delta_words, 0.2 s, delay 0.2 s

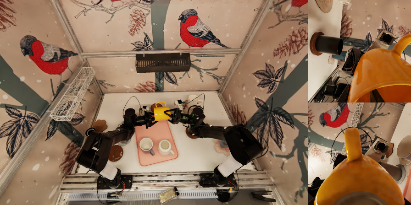R 56 633 440, -98 -6 20, 0 95 30, 82. L 19 659 433, 98 7 20, 4 -99 14, 25. Camera 873, -1 76 65, 100 2 0

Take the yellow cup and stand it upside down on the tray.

R up 4 near 1 tipaway 2 close 42 L left 53 down 9 near 8 tipnear 2 ccw 1 tipleft 3 open 3
